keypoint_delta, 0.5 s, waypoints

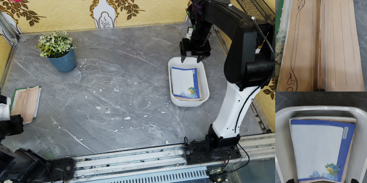R 224 570 501, 0 100 -2, 100 0 -2, 64. L -476 669 269, -7 76 64, 98 -5 17, 2. Camera 702, 0 86 52, 100 0 0

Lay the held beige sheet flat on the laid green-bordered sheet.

R500500500496501500505500500 L497514503494489511503487514
